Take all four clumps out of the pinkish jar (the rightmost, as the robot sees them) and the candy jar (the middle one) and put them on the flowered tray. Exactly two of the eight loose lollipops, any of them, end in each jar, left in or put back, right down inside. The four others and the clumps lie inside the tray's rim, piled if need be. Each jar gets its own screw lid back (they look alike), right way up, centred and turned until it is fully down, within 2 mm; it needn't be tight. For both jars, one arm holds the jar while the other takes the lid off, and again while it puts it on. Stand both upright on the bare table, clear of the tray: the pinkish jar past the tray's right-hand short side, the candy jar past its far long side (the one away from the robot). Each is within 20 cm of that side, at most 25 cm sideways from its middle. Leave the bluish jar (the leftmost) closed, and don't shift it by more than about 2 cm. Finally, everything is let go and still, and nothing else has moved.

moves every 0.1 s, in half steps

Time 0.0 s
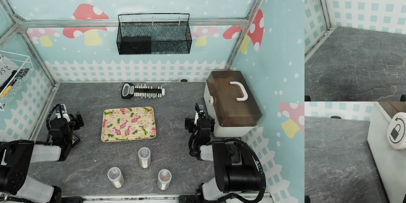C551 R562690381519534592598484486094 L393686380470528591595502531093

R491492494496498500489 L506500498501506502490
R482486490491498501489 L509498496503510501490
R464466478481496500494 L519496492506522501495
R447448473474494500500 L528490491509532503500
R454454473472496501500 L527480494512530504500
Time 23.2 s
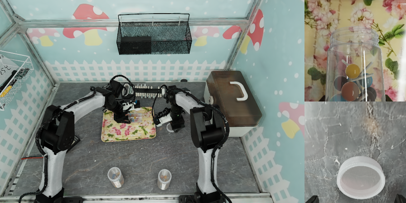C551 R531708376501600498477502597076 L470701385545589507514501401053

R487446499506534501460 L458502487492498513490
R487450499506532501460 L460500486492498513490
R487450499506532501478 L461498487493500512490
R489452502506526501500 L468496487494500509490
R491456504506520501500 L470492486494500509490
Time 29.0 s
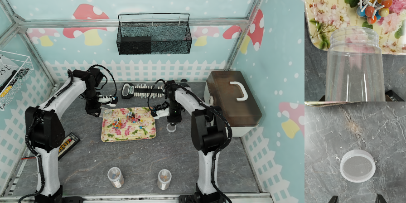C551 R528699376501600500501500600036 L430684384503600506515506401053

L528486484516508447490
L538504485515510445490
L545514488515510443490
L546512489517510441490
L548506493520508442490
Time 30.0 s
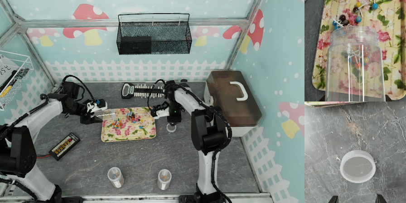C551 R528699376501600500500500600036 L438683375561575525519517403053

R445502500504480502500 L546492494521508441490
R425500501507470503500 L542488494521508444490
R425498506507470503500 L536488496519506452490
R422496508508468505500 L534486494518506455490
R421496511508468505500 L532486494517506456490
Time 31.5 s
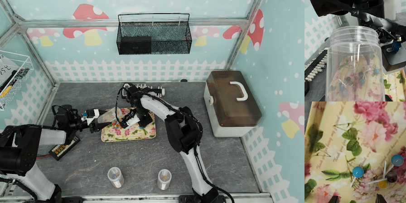C551 R488703375496600506451492587036 L449679372592513536532528409053

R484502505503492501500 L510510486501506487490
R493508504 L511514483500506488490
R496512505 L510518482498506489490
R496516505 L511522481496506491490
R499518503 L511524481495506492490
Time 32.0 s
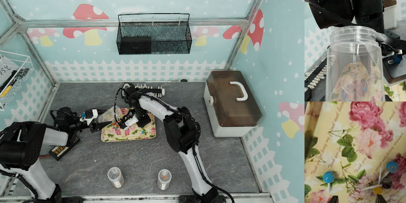C551 R486704376495600507450491586036 L449677372593506536533530410053

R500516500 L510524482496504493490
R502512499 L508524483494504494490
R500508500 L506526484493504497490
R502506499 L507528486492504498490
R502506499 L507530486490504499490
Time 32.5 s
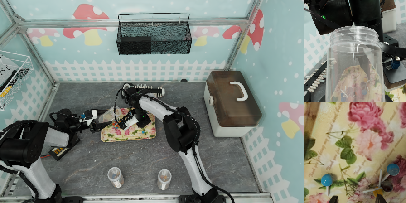C551 R486705376495600508450491586036 L450677371594504535532530410053

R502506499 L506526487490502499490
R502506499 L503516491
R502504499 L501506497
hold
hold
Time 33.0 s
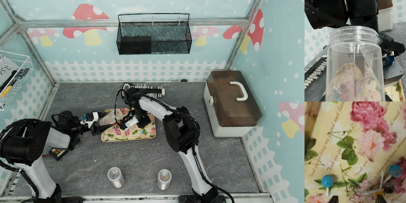C551 R486706376495600507449491585036 L451680369594505534532526409053

hold
hold
R505504490
R509506477
R516506466498498501500
R511490469
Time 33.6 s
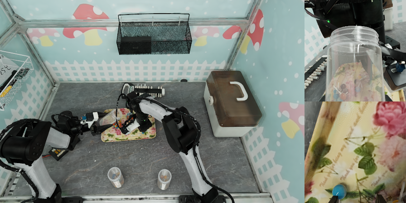C551 R489711371498600504448496585035 L451680369594505534532526409053

R509484473503500505500
R500486488503500505500
R492482503506502506500
R491482508506502506500
R493486507503502505500
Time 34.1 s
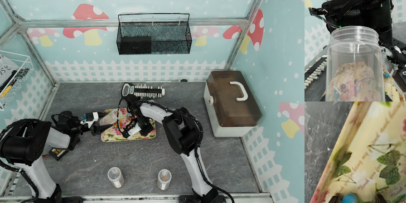C551 R490713368499600503447497585035 L451680369594505534532526409053

R494492506
R494496506501502502500
R494502506
R496502505
R494498506
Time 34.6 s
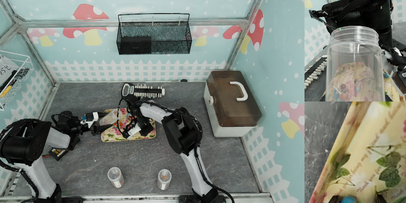C551 R490714368499600503447497585035 L451680369594505534532526409053

R494496506
R494496506
R494496506
R494496506
R494496506
R496496505
R497496502
R498496501
hold
R498496501
hold
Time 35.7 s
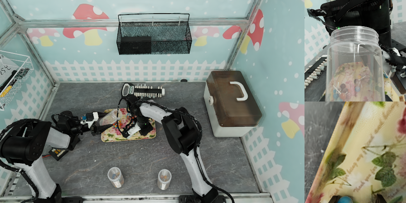C551 R489714369499600503447496585035 L451680369594505534532526409053

hold
hold
hold
R501498497498500501473
R501498497498500501473
R499498498498500501487
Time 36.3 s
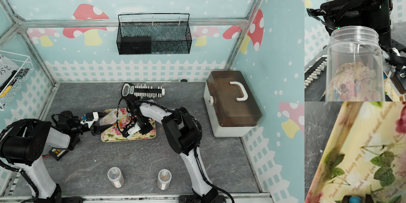C551 R489714369498600503448496585013 L451680370594505534532526409053

hold
hold
hold
R502484496497500499504
R502466499
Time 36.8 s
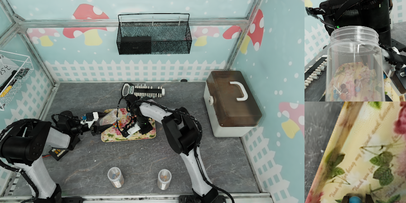C551 R489712369498600503448496585013 L451680370594505534532526409053

R504426495503500505500
R507394488508500512500
R513366475516502525500
R514344470525502539500
R512344464529500545500
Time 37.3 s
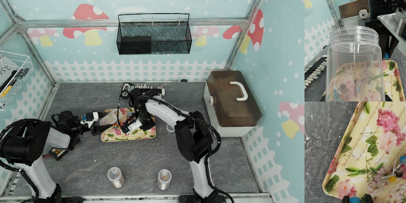C551 R490692364487599510449484584013 L451680370594505534532526409053

R504352473532500549500
R477364491532502549500
R454370503530502547500
R420384523527502545500
R394390538526502540500
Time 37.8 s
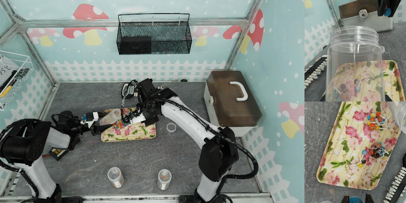C551 R486667363462589526457458580013 L451680370594505534532526409053

R390412540523500535500
R409448535517502527500
R437480529509504518500
R450484525509504513500
R454476525510502515500
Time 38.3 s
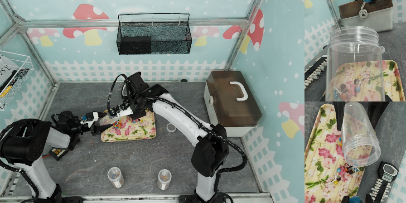C551 R472660367452582531462449577013 L451680370594505534532526409053

R462474522511502514500
R471482518510502512500
R475492516509502511500
R474498515508502509500
R474506512507502507500
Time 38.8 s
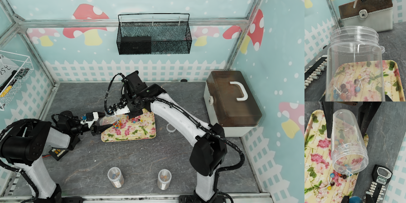C551 R468659368449579533465445576013 L451680370594505534532526409053

R476512511506502506500
R480514510505502504500
R484508513507502503500
R489504512507502503500
R492502513507502503500
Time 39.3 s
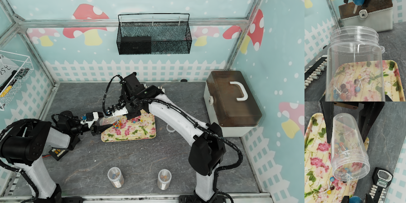C551 R467660368449579533464445576013 L451680370594505534532526409053

R492502513507502503500
R492502513507502503500
R493502512507502503500
R495502508
R499500506
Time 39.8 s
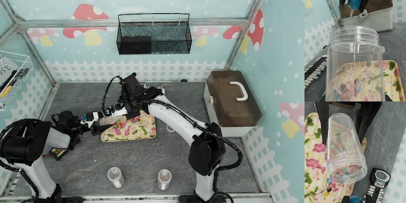C551 R466661369448578535465443575013 L451680370594505534532526409053

R499496503
R501496502
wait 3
R494508499497500499500
R487518499496498498500
R479528497495496496500
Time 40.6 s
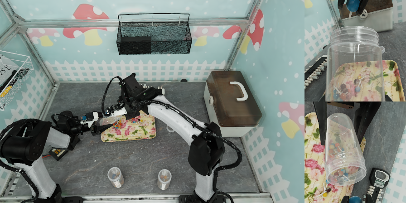C551 R465662369448578535465443575013 L451680370594505534532526409053

R475532497494496494500
R479518501
R488500503
R495488503501500502514
R498486504501500502510
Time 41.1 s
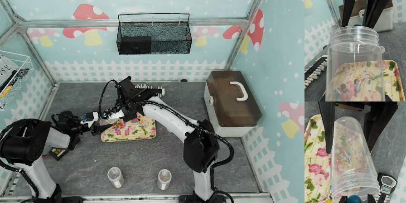C551 R462667368450580532463447576021 L451680370594505534532526409053

R498486504501500502505
R498488504
R500492500
R502500499
R503504498
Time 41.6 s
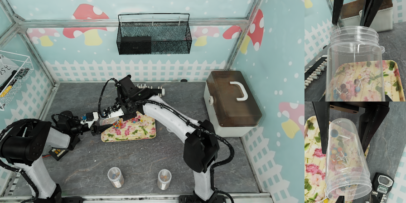C551 R462665369449579533463445575023 L451680370594505534532526409053

R502504499
hold
R510490501
R522478500
R547466506497504499512
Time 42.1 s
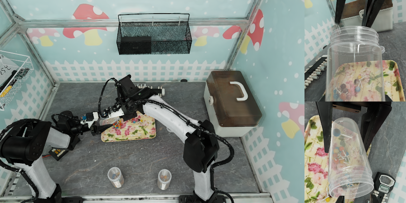C551 R463665369450581532463447576025 L451680370594505534532526409053

R568458509494508499512
R561458506497506499507
R564468506493514500500
R566484507489520498500
R559492507489520498500
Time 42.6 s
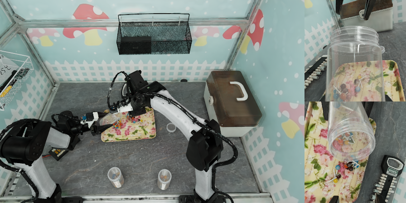C551 R475665373457585531469454583034 L451680370594505534532526409053

R566504514486526497500
R572512520482534495500
R556508513485526495500
R545526514483530492500
R531546518480534491500
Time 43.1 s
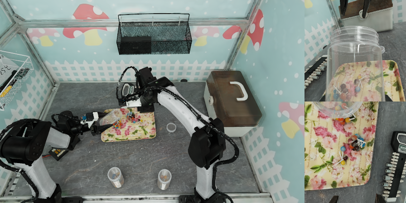C551 R485667377465589530484462591034 L451680370594505534532526409053

R513572520475542487500
R500586522472544487500
R497560514481534489500
R488556510482534490500
R478554507482534490500
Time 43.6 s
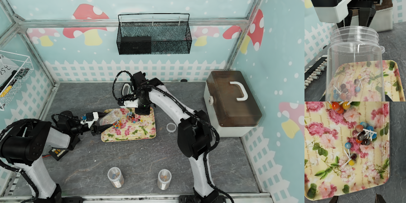C551 R484681382477595523504477597034 L451680370594505534532526409053

R477548508486530493500
R477566505482532490500
R482570502480534487500
R481558508483532489500
R487556501485528491500
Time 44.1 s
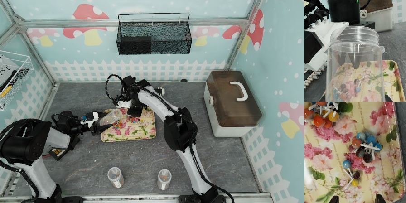C551 R478694385486597517521486597034 L451680370594505534532526409053

R494550494485522491500
R497540495488518493500
R497536495491514494500
R497532492493510493500
R498522494494506494500
